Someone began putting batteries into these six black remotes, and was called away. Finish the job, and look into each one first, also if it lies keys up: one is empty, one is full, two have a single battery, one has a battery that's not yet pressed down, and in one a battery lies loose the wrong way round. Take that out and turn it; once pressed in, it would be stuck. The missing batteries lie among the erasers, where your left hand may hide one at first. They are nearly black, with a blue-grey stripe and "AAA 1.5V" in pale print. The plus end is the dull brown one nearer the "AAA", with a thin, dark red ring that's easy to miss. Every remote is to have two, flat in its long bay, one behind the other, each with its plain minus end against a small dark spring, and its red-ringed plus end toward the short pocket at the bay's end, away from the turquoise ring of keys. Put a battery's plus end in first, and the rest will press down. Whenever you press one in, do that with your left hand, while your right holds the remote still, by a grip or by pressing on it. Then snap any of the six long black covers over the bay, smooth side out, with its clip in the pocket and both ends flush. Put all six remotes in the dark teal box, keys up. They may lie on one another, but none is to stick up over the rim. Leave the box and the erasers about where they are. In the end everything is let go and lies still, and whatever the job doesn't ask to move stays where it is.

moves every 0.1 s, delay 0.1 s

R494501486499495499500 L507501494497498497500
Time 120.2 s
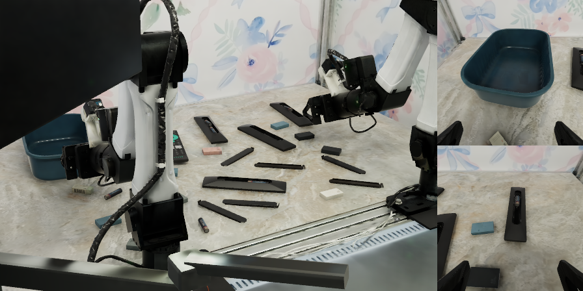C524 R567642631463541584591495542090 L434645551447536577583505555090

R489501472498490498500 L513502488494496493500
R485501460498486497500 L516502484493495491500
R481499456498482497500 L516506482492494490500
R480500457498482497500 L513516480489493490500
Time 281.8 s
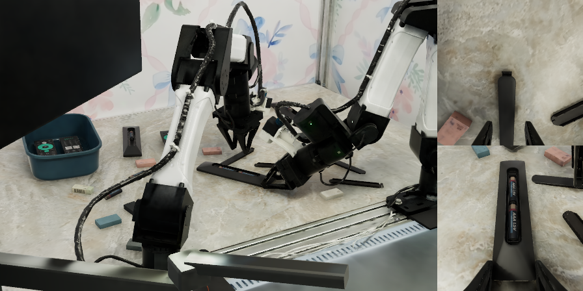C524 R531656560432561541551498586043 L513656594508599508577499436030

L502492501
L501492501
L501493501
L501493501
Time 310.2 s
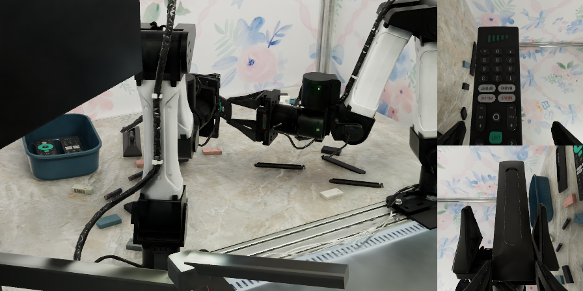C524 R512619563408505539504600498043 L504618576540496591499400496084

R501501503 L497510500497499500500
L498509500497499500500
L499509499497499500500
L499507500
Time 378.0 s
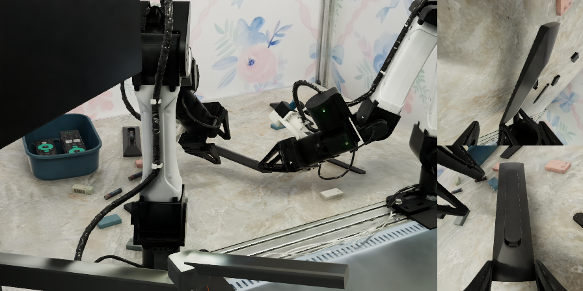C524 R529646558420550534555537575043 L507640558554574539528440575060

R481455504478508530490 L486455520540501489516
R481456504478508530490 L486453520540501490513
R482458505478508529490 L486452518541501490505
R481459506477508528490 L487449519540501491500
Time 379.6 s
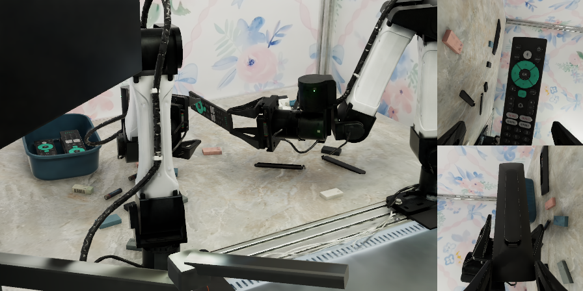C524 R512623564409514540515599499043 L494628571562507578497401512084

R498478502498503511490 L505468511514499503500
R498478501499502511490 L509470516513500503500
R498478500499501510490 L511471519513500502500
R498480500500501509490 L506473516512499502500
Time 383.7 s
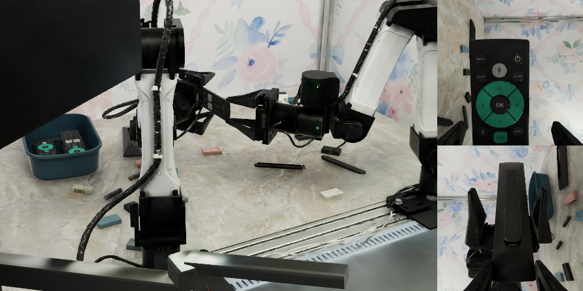C524 R511619561407507535506600498043 L502617579564497576500400496084

R507495521499511503490 L482514498494495498500
R507495521499512503490 L482515500494494498500
R507495520499511503490 L481514501494494498500
R507495519499511503490 L481515501494493497500
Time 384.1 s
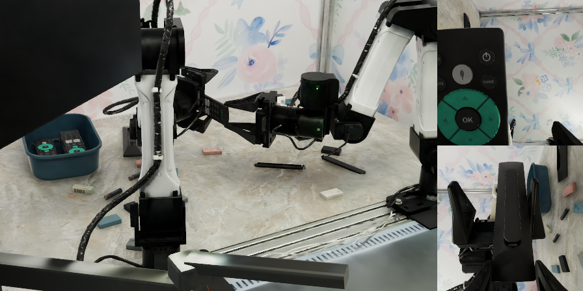C524 R510619560406507532507600498043 L503616578567496574501400494084

R507496519499510502490 L483515504494493497500
R506496518499510502490 L486515507493493497500
R505496515500509502490 L490513510493493498500
R504496511500507501490 L492514513493494498500
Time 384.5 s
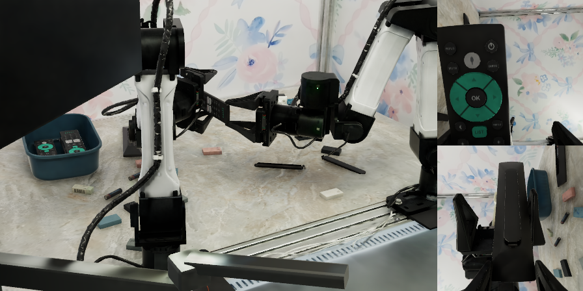C524 R511619562407507536506600497043 L502616577567496574501400494084

R502497506501504501490 L494514515493494498500
R500497502 L493514514493494498500
R500498500 L492515513493493498500
L491516511493493498500
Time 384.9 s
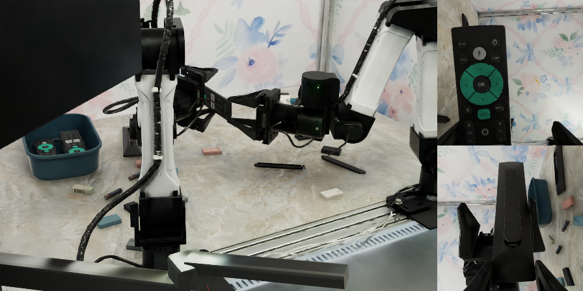C524 R512618564409506541505600496043 L502615578566495575501400493084

R499499499 L490516511493494498500
R499499498 L490516511493494498500
R499499498 L490516511493494498500
R499498497 L491516509493495498500
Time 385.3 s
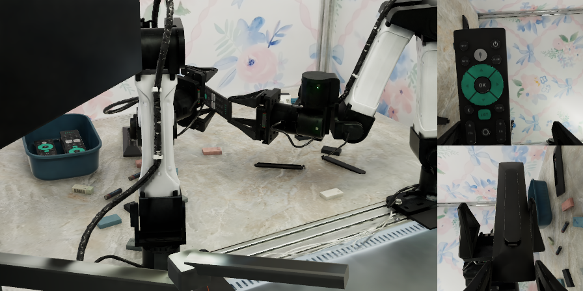C524 R512619565409506542505600496043 L502616579565495576501400493084

R498498497 L493513505494496498500
R498497497 L496510502495498498500
R498497497 L498506501496499499500
R499497497 L500505500
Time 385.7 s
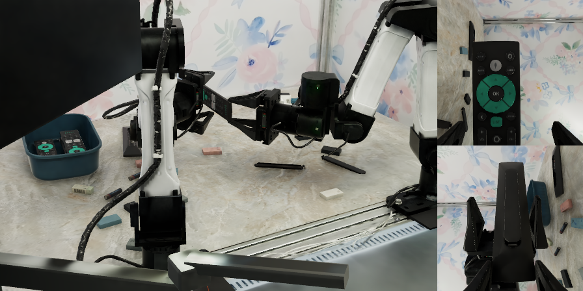C524 R512619565410507542506600497043 L501618581563497578499400497084

R499497498 L500504500
R499497498
R499497498
R499497498
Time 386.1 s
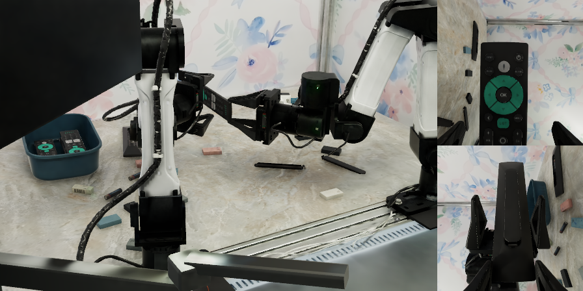C524 R512619565409507542506600497043 L501619581562499578499400500084

R499497499
R499497499
R500497499
R500497499
R500497500
R500498500 L499501499
R500498500 L497502498
L497502498
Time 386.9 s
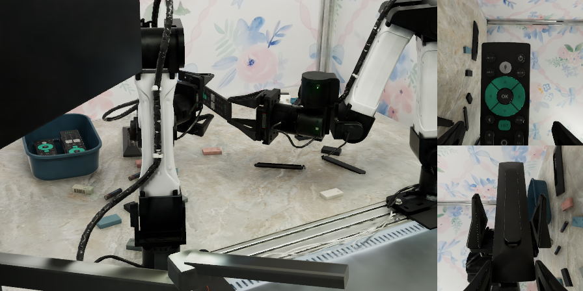C524 R512619565409506541505600497043 L501620581562499578499400500084

L497502498
L499501498
L500501498
L500500498501501500460
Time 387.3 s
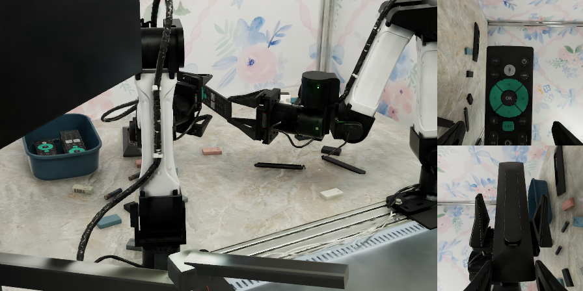C524 R512618565409506541505600497043 L500620581562499579499400500084

L500500498501501500460
L500500498501501500464
L501499498501501500484
L501500498501501500486
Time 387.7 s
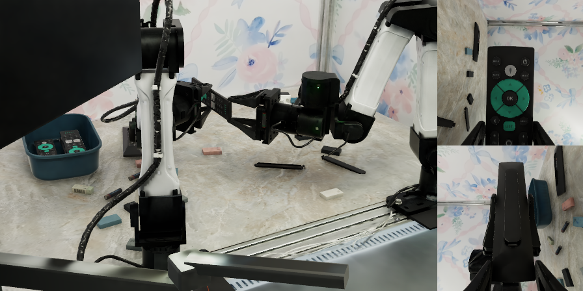C524 R512618565409506541505600497043 L500620581562499579499400500044

L501500498501500500486
L501500498501500500486
L501500498
hold
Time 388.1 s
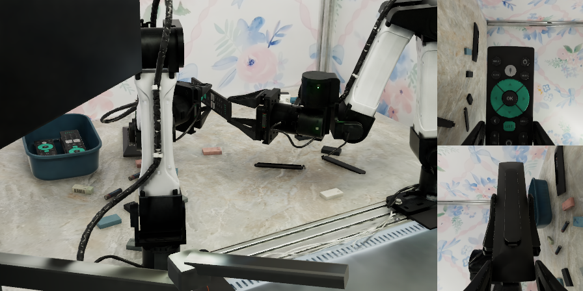C524 R512618564409506541505600498043 L500620581562499579498400499044

R500500501499501500523
R500500501499501500523
R500501501499501500516
R500502500 L500497501
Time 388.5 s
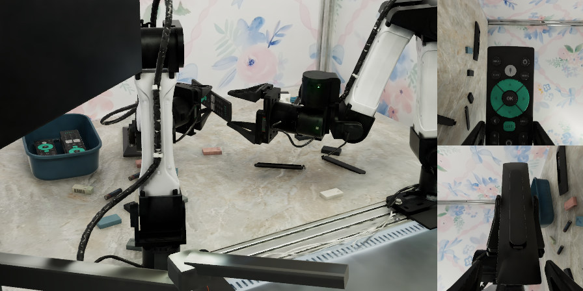C524 R512618564409504541504600497064 L500621580562499578498400500044

R500503500 L500496502
R500503500 L500496502
R514505501500500497500 L489497498500500503490
R527507502501500496500 L477498494499500506490
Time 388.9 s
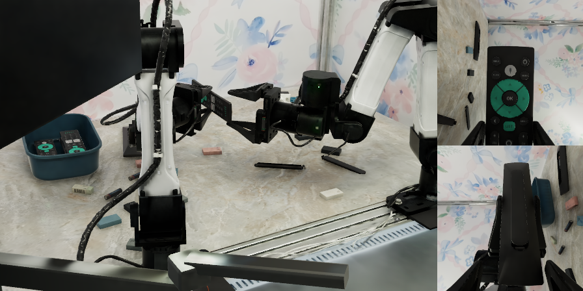C524 R512617564409504541503600497064 L500621580562499578499400500044

R537512511504501490500 L471498494497500510490
R539518520507501484500 L470495495497500513490
R529520521507501482500 L482494497497502511490
R525527523508499478500 L483497498496502512490
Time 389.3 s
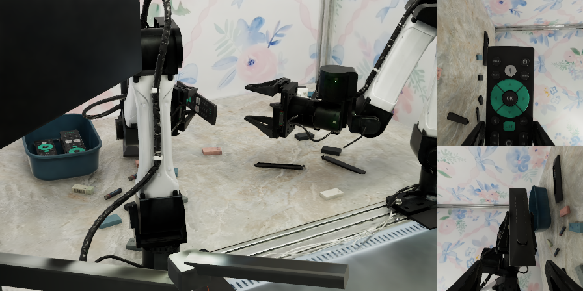C524 R522615569411506544506600499064 L491621579560506580507400502044

R523535523509497474500 L481502498494502512490
R521537520508497475500 L482502497494502511490
R521537520508496474500 L480500498495502511490
R520538521508495473500 L480499497494502512490
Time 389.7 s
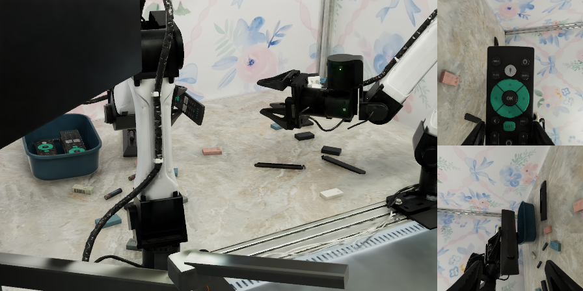C524 R529616579414515548520598506064 L484622579559517579518402507044

R519534519507496476500 L483499497495502511490
R518531521507496476500 L480497497495502512490
R517528522508495476500 L479498496494502513490
R514523521507496479500 L481497496495502511490
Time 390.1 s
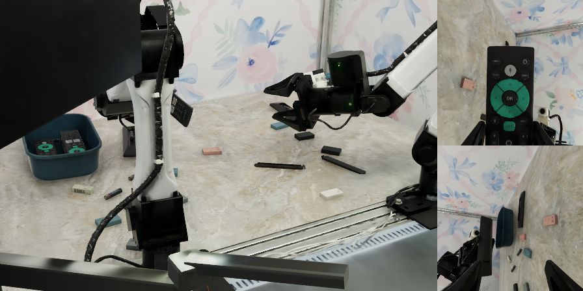C524 R535622587418528550539591512064 L477623580556527578530405511044

R514520523508495479500 L477498497494502513490
R514520524508494479500 L473502497492501515490
R513517523507496481500 L475503497492501513490
R513520525507496480500 L470508498490500515490
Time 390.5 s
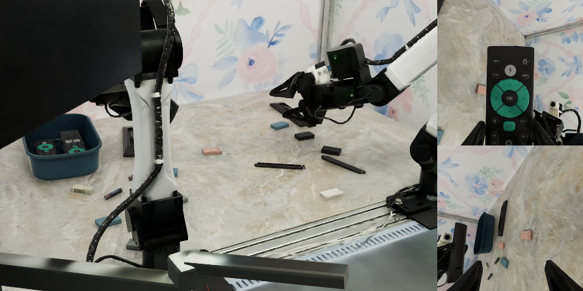C524 R540625598425538554555582518064 L469620581553536577543411513044

R513523525507495478500 L467514496488500516490
R513522524506496481500 L470514497488500514490
R514521526507496480500 L467511496488500516490
R514521527507496479500 L465511496488500518490
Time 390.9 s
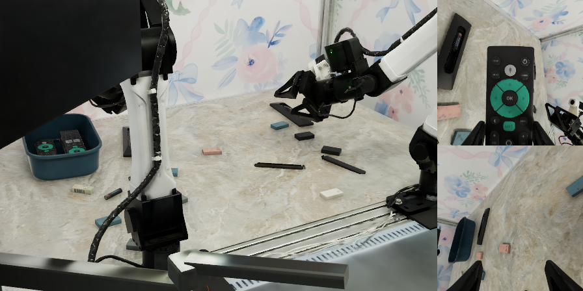C524 R544629607433546558568570523064 L458621583545549575557420518044

R513518525506496481500 L470509495489500516490
R514519527507497481500 L466510495488500517490
R515520529507496480500 L464511494487500518490
R513520525506497482500 L469509495489500515490
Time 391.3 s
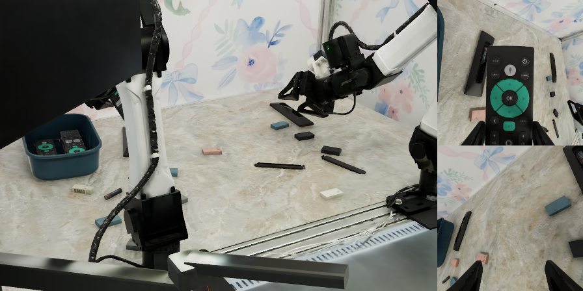C524 R547632617441552562578556528064 L448622584535561571570433523044

R515519528506497481500 L466510494488499516490
R516519530507497480500 L464511494487499517490
R515518528506498482500 L468509495489499515490
R517520530507499480500 L465510495489499516490
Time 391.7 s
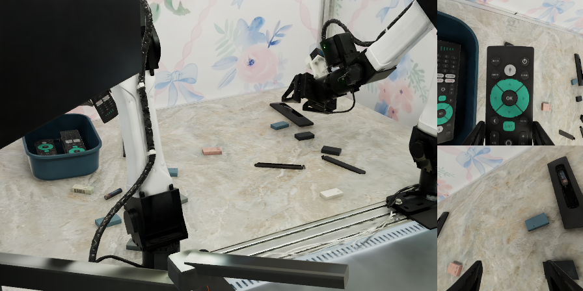C524 R551635626449557565586541532064 L437624586523571566581448528044

R518522531507499479500 L463512493488499518490
R517519528506500481500 L467510495489499516490
R519521531506500481500 L464511495489498517490
R520522532507500480500 L461513494488498518490
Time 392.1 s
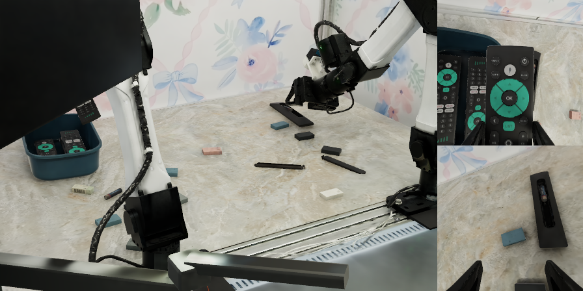C524 R554639635459559569591524534064 L426626587509579561589465531044

R518521529506500482500 L466511495489498516490
R517523528506500484500 L464514494489498516490
R514521525506500487500 L467516493489498516490
R512520525506500489500 L467516495490498516490
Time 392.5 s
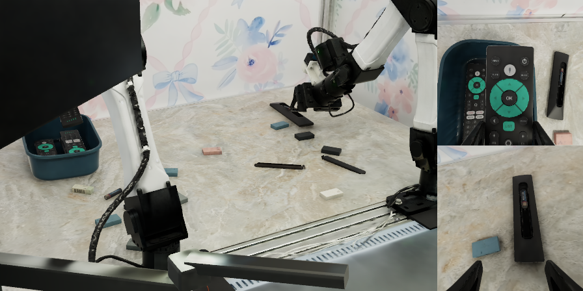C524 R558646644469562573594506534064 L415630588494584554593485533044

R509514517505500492500 L475511494492498512490
R506508511503500495500 L480509496495498508490
R503502507503500497500 L483507497497498506490
R503503505 L484508499499498505490
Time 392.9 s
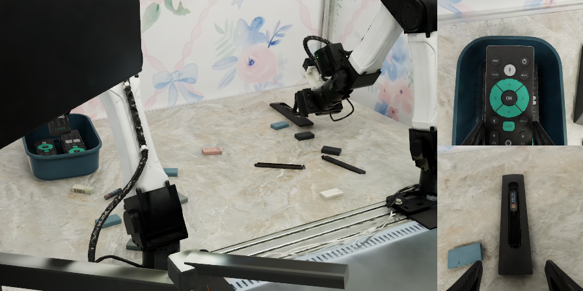C524 R560649648473561574594500535064 L411634587487586549594495534044

R503505504 L485510499498498504490
R503506502 L488511498498498503490
R503506502 L490513496497498502490
R503505501 L491513495497498501490
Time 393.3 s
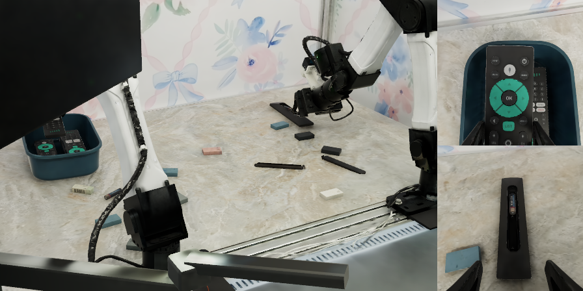C524 R560649648473560575594498535064 L408636588483585549594499534044

R502502501 L491514494497498501490
L492514494497498501490
L493513493497498500490
L495510494497498500490
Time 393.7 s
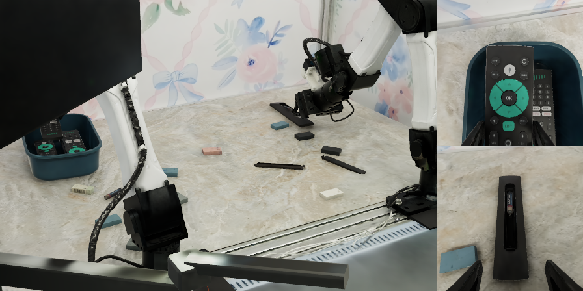C524 R561650649474560575594498534064 L406638588482585549594501534044

L496508494497498499490
L497507494497498499490
L497508493497498499490
L497507493497498499490
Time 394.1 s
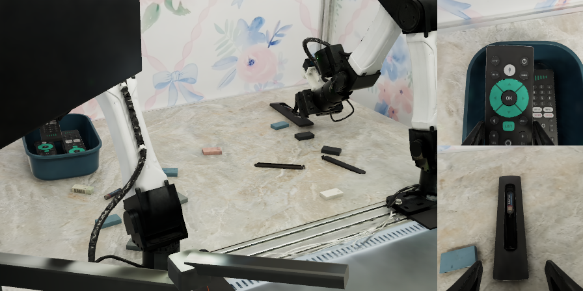C524 R561650649474560575594498534064 L406638588481585549594501534044

L497506494497498499490
L499506495
L501505496
L502502497
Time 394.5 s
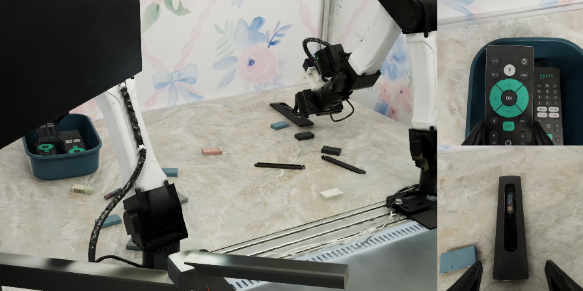C524 R561650649474560575594498534064 L405640587481586548594502535044

L502500498
hold
hold
hold
